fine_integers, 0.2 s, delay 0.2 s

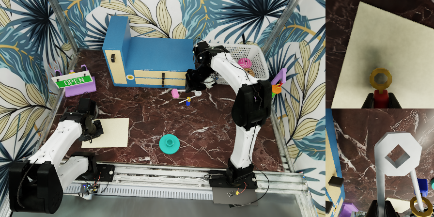R 367 -102 136, -1 37 -93, -95 -29 -11, 7. L 163 321 35, 22 11 -97, 42 -91 -1, 15. Camera -173 6 848, 52 0 -86, 4 -100 2
36719,-10220,13614,-22791,16606,3288,660,16349,32050,3510,-29876,-6587,-3684,1496

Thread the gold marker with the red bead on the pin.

36146,-10639,13688,-22658,16179,3759,0,18241,27527,7892,-30821,-4557,-6875,0
